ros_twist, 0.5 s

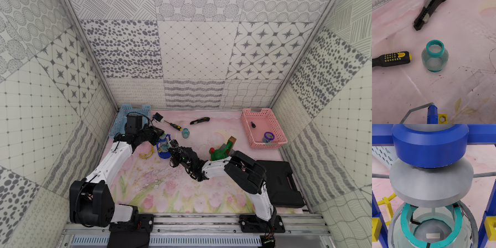R 343 144 90, 66 69 -31, 72 -69 -1, 7. L 379 184 214, 59 -57 -57, -69 -72 0, 6. Camera -112 59 886, 63 0 -77, 1 -100 1

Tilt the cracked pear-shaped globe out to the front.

right_twist: {linear: {x: -0.008, y: -0.007, z: -0.016}, angular: {x: -0.02, y: 0.01, z: 0.00}}
right_gripper: {position: 0.006}
left_twist: {linear: {x: 0.000, y: 0.000, z: 0.000}, angular: {x: 0.00, y: 0.01, z: 0.00}}
left_gripper: {position: 0.000}
